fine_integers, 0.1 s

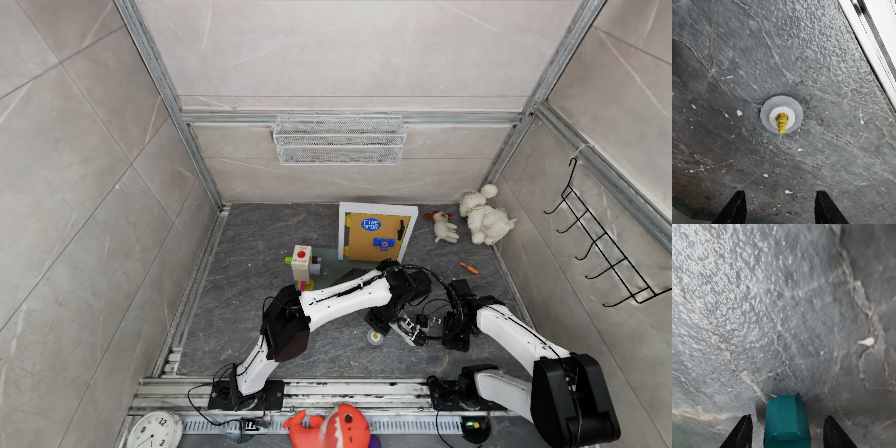R 147 -291 23, 1 -1 -100, 95 -31 1, 44. L 159 -67 133, 0 2 -100, -77 63 1, 40. Camera -120 63 901, 64 0 -77, 0 -100 0
14679,-29146,2294,25306,18410,-33,4394,15932,-6740,13256,-13399,28354,239,4026

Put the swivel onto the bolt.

14747,-29248,1847,25489,18205,-80,4396,15932,-6739,13254,-13420,28350,210,4039
